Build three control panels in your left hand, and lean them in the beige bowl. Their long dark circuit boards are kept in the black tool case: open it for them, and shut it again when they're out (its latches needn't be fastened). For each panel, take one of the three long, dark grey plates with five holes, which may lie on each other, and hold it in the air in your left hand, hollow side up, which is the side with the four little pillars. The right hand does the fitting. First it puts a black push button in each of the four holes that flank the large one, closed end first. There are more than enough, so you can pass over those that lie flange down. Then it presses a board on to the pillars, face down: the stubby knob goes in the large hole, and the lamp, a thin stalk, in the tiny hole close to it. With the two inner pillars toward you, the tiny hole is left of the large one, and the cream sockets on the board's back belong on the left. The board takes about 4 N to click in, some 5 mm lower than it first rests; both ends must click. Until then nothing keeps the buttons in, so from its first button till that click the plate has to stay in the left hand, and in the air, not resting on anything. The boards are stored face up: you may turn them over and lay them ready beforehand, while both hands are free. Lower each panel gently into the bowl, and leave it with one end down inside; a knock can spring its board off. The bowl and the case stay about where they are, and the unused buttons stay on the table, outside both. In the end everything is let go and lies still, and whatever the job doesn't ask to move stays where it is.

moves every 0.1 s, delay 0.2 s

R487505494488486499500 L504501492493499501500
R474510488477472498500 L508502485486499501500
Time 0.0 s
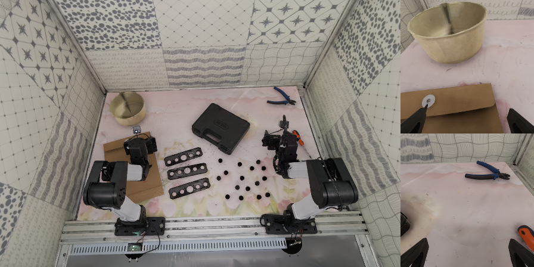C559 R585724384510541591600497490093 L422729379475545586597511523093

R465492497475461497493 L524490483481505502500
R460474507479455498493 L538477486480511501500
R457476513480453497473 L551476487477518501500
R457487512479452497477 L557485483473522501500
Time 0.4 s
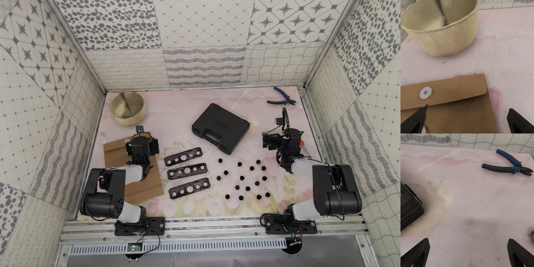C559 R579723385492555583599496513088 L428727377478553582598514517093

R457500513477454497467 L561495481470525501500
R459505514476456497478 L562497479469526501500
R467497520485466497478 L562498482471526501500
R475489526493476498489 L562500483472526502500
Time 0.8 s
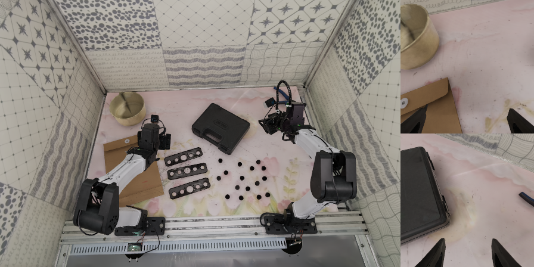C559 R568714397462567564585497553048 L447717377497567574599514492093

R483493511496485500494 L562504483473525502482
R488497500497490501500 L563506484475524502482
R492501492496494501500 L562508486477522502473
R493500494497496501500 L562510487479521502482
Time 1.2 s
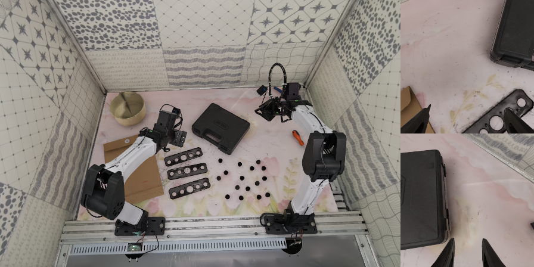C559 R563711407452572550571499570032 L471714377516583553592508461076

R494499497498496501500 L552508492485517502482
R494497499499497501500 L542504497490513501491
R495497500500497501500 L522501497494507501495
R496499499 L509499497496504501500
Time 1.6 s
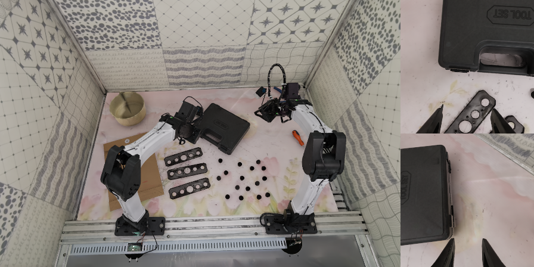C559 R562712405451573547570500572032 L488716376523590538584502445053

R498500499 L501499495497502501500
L501499496498502501500
L501498497
L501498498
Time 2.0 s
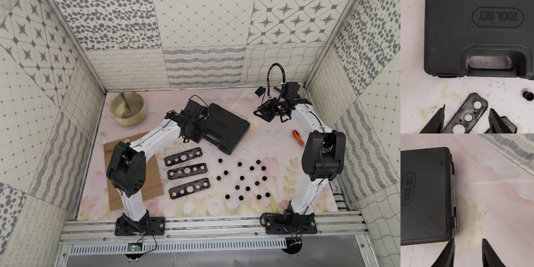C559 R561712405449573546568501573032 L492717376524591534582500442051

L501498498
L502498499
hold
hold
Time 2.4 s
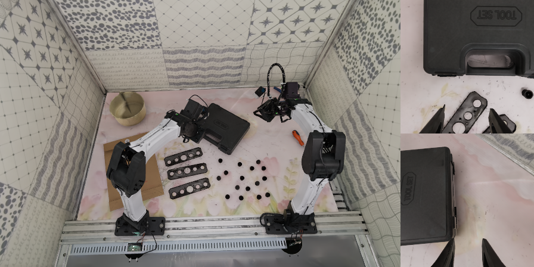C559 R561712405449573546568501573032 L492716376524591533581500441051

hold
hold
hold
hold
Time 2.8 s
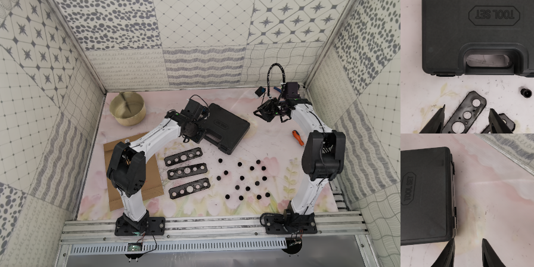C559 R561712405449573546568501573032 L492716376524591533581500441051

hold
L498506510502501498500
L496513519505503497500
L490527526505502497500
L482540529503500498500
L484542522501499500500
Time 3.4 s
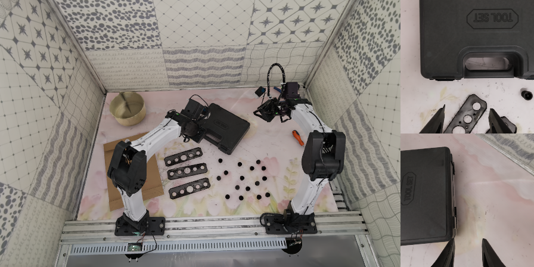C559 R561712405449573546568501573032 L492718378526591534579500439051

L492536515500499500500
L499524508500499500500
L501517504
L500512502
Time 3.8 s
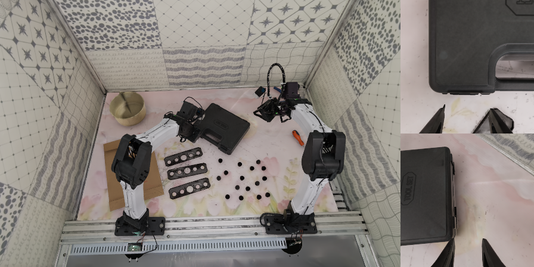C559 R561712405449573546568501573032 L487730384524591533581500441051

L499509500
L498507499
L498507498
L498507498
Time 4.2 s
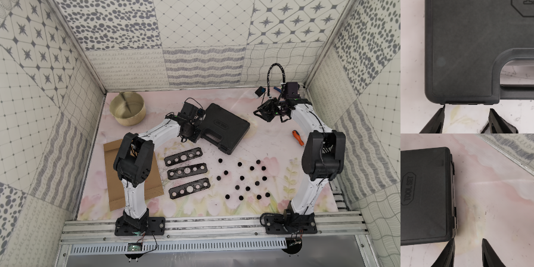C559 R561712405449573546568501573032 L488732385525591534581500441051

L497507498
L498506498
L498504499
hold
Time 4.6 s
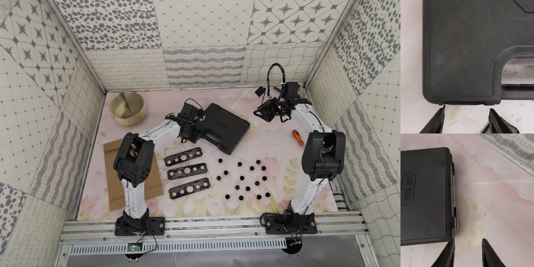C559 R561711405449573546568501573032 L488733385525591534581500441051

hold
hold
hold
L500501503
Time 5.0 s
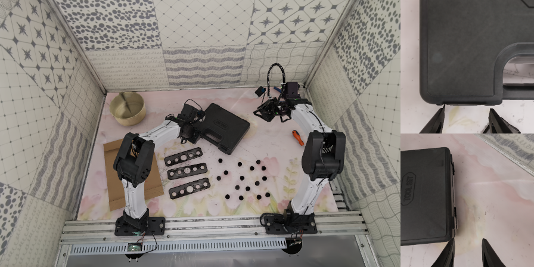C559 R561711405449573546568501573032 L488734384525591534581500441051

L499503506
L501502508
L503499509
L504493511
L505490511502500498500
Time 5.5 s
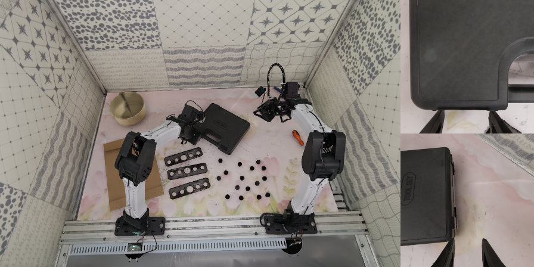C559 R561711405449573546568501573032 L488736384524592532581499441051

L504491510
L503492508
L502494507
L501493506
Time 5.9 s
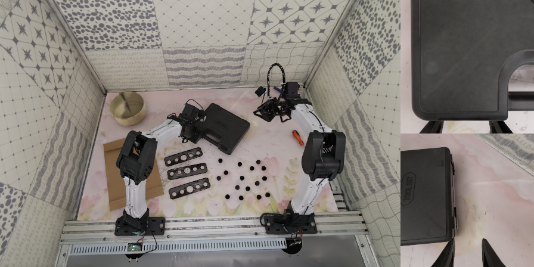C559 R561711405449573546568501573032 L489736386525591532580499441051

L501493505501500499473
L501493505501500499473
L500493505501500500485
L501493504501500499491
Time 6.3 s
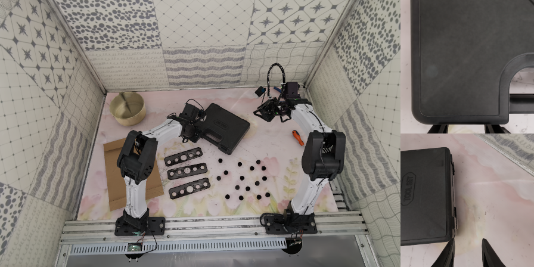C559 R561711405449573546568501573032 L489736386525591532580499441037

L501494504501500499491
L501494504502500499491
L501495503504500498490
L500495501505500496490
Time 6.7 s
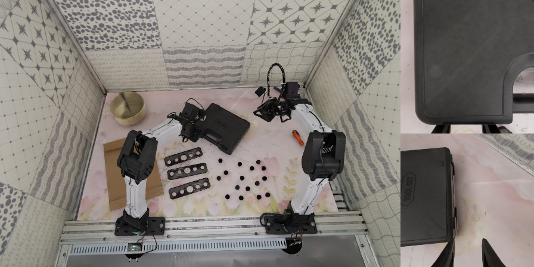C559 R561711405449573546568501573032 L489736387525592532580499440034

L499496500509500494490
L498495498512500491490
L497495497514500490490
L497495496515500489490
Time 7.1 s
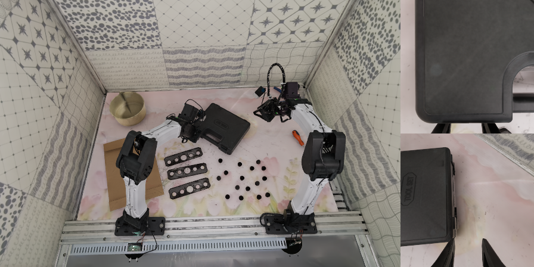C559 R561711405449573546568501573032 L489736387527590535580499440034

L497496496516500488490
L497496496516500488490
L498496496515500488490
L498497496514500489490
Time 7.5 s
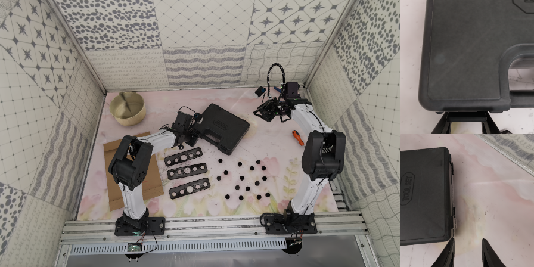C559 R561711405449573546568501573032 L487737386536580547580499440034

L499497496510499492490
L499496497506499495490
L500496497503499497515
L500496497502499498515
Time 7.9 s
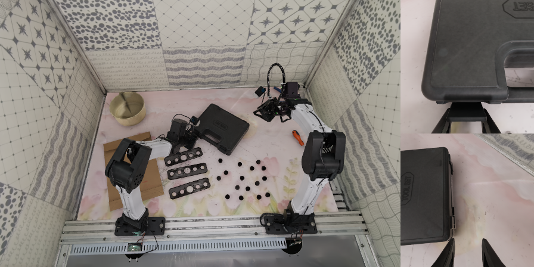C559 R561711405449573546568501573032 L487737385543571556580499440034

L499496497502499498512
L498498496
L499498496
L499498497
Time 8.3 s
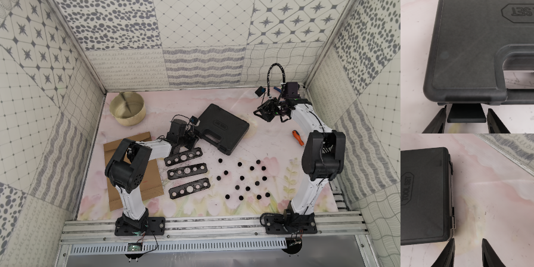C559 R561711405449573546568501573032 L487737385544569557580499440047

L493499490494499504500
L487502481487498508500
L496498472484496512500
L508494468483495514500
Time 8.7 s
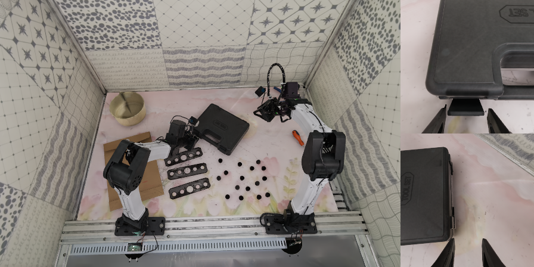C559 R561712405449573546568501573032 L486736384544570557580498440048

L525493465484495514500
L535496461484496513500
L535501459484495514500
L533506458484495515500
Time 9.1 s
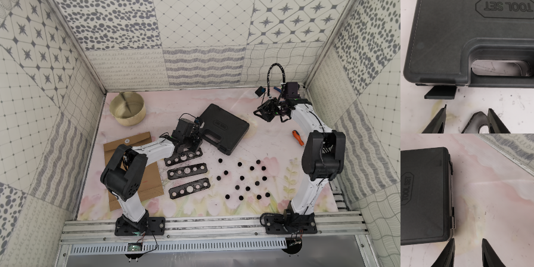C559 R561712405449573546568501573032 L493731376538579548581497441048

L537510461485496515500
L540512464486498515500
L531518480490499512500
L521523494495499509500
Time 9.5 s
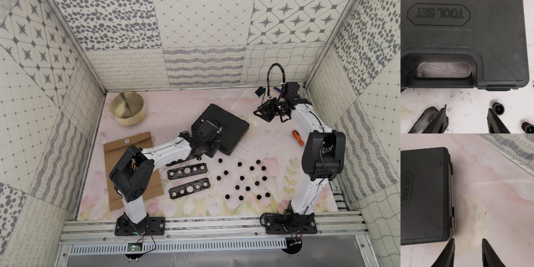C559 R561712405449573546568501573032 L510726364534585539580496440048

L504529501496498508500
L496529504497498508500
L496520504498499507500
L497513504499499505500
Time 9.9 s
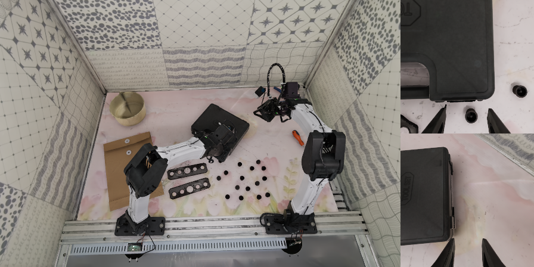C559 R561712405449573546568501573032 L520730360531589534579496439048

L497510505500499505500
L497509505500499505500
L497509505500499505500
L497509505500499505500
L496509503500499505500
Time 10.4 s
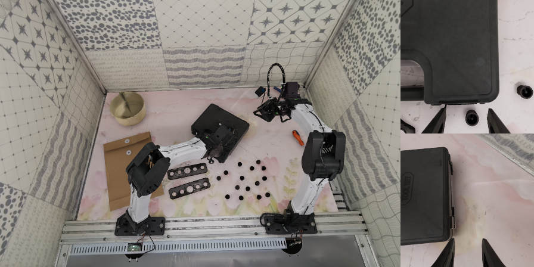C559 R561712405449573546568501573032 L520732360530590533579496439048

L495507500499499504500
L496504499
L498501499
hold
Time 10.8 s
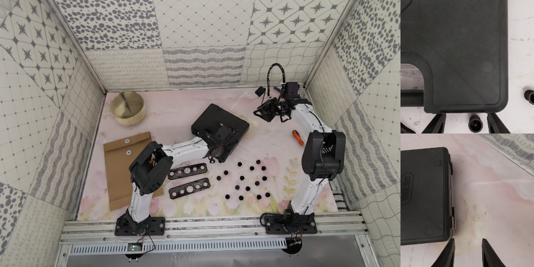C559 R561712405449573546568501573032 L519734362526590534580499440048

hold
hold
hold
hold
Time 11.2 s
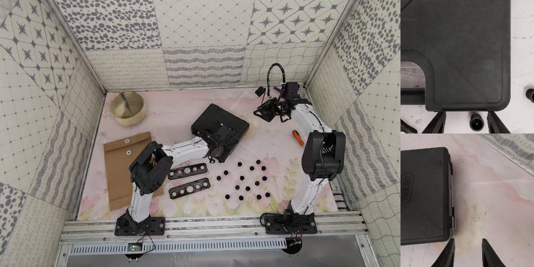C559 R561712405449573546568501573032 L519734361525591533580500440048

L502499502
L503499504500498500500
L503499504
L503499504
L501500502
L501500502
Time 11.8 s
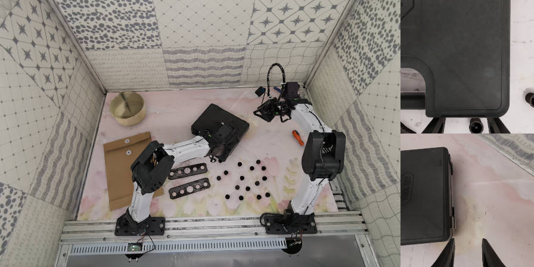C559 R561712405449573546568501573032 L520734363525591534581500441048

L501500502
L501499502
L501499502500499499476
L501499502500499499476
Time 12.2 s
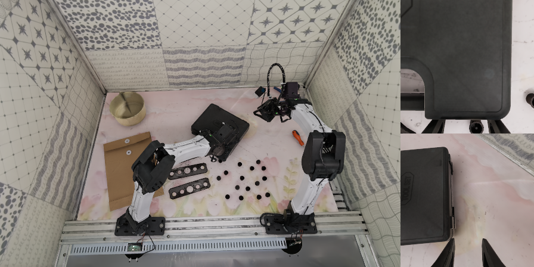C559 R561712405449573546568501573032 L520734363524591533581500441048

L501499502500500499487
L501499501500500499491
L501499502500500499491
L501499501500500499491
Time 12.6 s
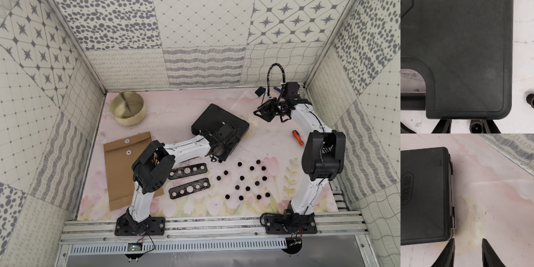C559 R561712405449573546568501573032 L520734363524591533581500441034

L501499501502500498490
L500499499504500497490
L499499499508500494490
L498500497511500492490
L498500496513500490490
L498500495514500490490
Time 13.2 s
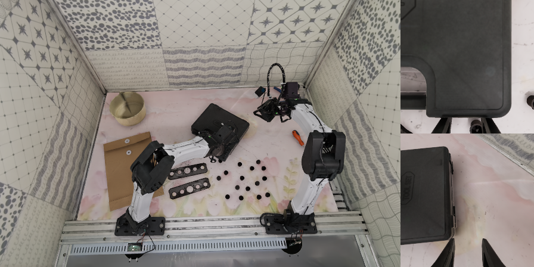C559 R561712405449573546568501573032 L520734363527589537581500442034

L497501495515500489490
L497501494515500489490
L497501494514500490490
L497501494513500491490
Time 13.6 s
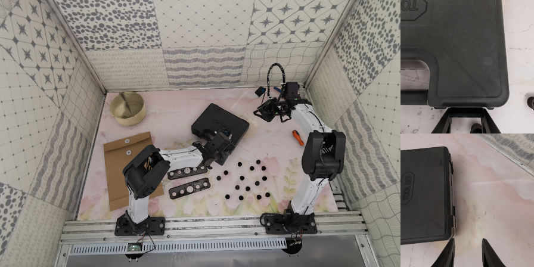C559 R561712405449573546568501573032 L519735362536579549581500441034

L498500495509500494490
L498500496505500497490
L498500496502500499515
L498500496501500499515
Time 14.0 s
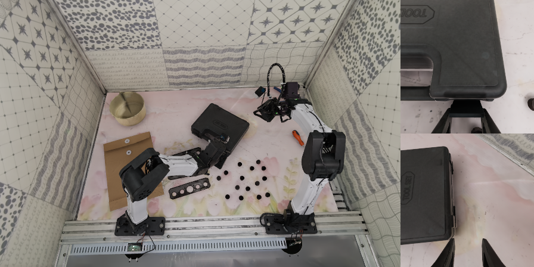C559 R561712405449573546568501573032 L519735362542570558581500441034

L498500496501500499512
L497501495
L498500496
L499497498
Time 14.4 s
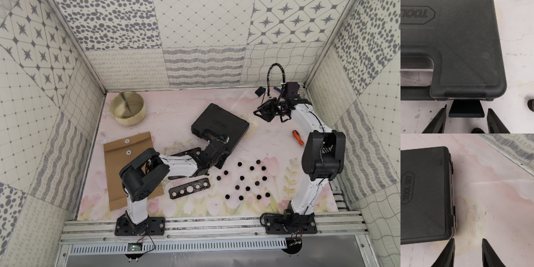C559 R561712405449573546568501573032 L518736361542569558581499442047

R490500496501502500500 L497490495498501502500
R481500491501503499500 L494486490495502505500
R463500479501503499500 L484471495500504501500
R452492472503502499500 L478459502506506495500
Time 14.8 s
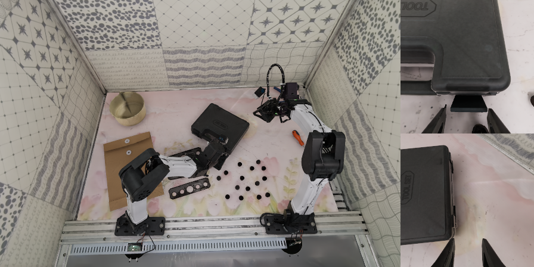C559 R560714404450574545568502573032 L517736361542570558581500442047

R447486469505502500500 L466456507513507490500
R448486469505503500500 L455461510516507488500
R450490470504504500500 L453467509517509488500
R450494470503504500500 L456467508518510487500
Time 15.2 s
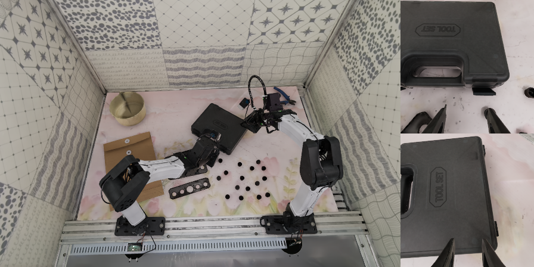C559 R543717391450576541566502575032 L507724362546564562581499442047

R449495469503503500500 L457465508519510487500
R449494469503502501500 L456465507519510488500
R457492473503501501500 L461474507515506491500
R465491479503499502500 L467482506511503494500
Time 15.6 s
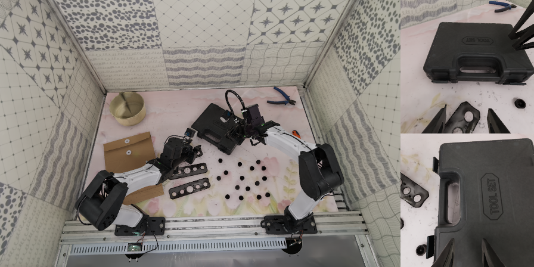C559 R524719377451578538563501578032 L487717366551548571582498443047

R482489492504501502500 L486490502507505497500
R493488501504502502500 L499494498504506499500
R500488506504503502500 L507495497503507499500
R501487506504503502500 L507496497502506500500
